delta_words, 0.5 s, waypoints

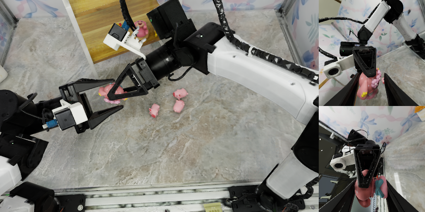R -97 425 247, -84 25 -47, -13 76 63, 57. L -100 420 235, 96 -10 28, 28 64 -72, 57. Camera 701, 0 89 45, 100 0 0

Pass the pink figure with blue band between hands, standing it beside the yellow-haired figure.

R right 0 tipaway 0 close 4 L left 1 up 2 away 4 ccw 1 close 13
